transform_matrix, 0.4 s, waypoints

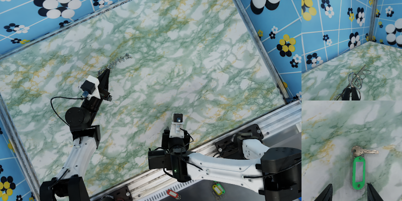R 165 -70 37, 41 -19 -89, -46 -89 -2, 42. L 462 63 156, 64 -77 -3, -77 -64 1, 2. Camera 281 -23 815, 4 -2 -100, -42 -91 0
right matrix: 0.789 -0.462 0.406 0.165 -0.420 -0.887 -0.193 -0.070 0.449 -0.018 -0.893 0.037; gripper: 0.042
left matrix: 0.027 -0.765 0.643 0.462 -0.012 -0.643 -0.765 0.063 1.000 0.013 -0.026 0.156; gripper: 0.002

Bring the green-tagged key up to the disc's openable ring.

right matrix: 0.777 -0.475 0.414 0.165 -0.420 -0.880 -0.222 -0.078 0.470 -0.002 -0.883 0.046
left gripper: 0.000
